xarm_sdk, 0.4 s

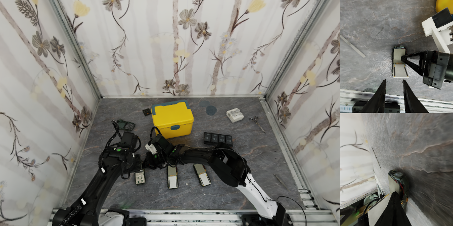R 263 238 27, -13 81 -58, 6 -58 -82, 0. L 226 268 113, 22 0 -97, 17 -98 4, 32. Camera -100 94 904, 63 0 -78, -2 -100 -2
right.set_servo_cartesian([263.0, 238.3, 27.2, -125.4, 1.5, 7.8])
right.set_gripper_position(0)
left.set_servo_cartesian([226.2, 268.2, 113.0, 177.7, -12.7, 10.3])
left.set_gripper_position(290)

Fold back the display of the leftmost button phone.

right.set_servo_cartesian([265.4, 241.5, 37.2, -124.4, 0.7, 7.7])
left.set_servo_cartesian([202.9, 262.2, 105.4, 175.1, -10.7, 10.6])
left.set_gripper_position(87)
